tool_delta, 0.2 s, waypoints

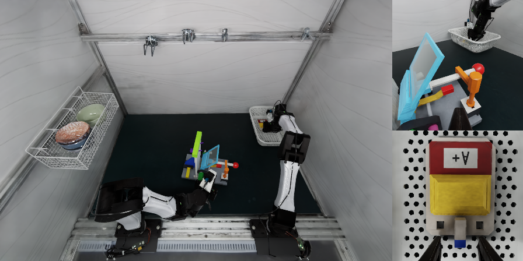R 477 839 708, 0 92 40, 100 0 0, 38. L 79 715 316, 57 18 80, 81 0 -58, 0. Camera 862, -1 76 65, 100 1 0

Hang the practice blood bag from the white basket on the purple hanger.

R502500500500501500499 L500500500
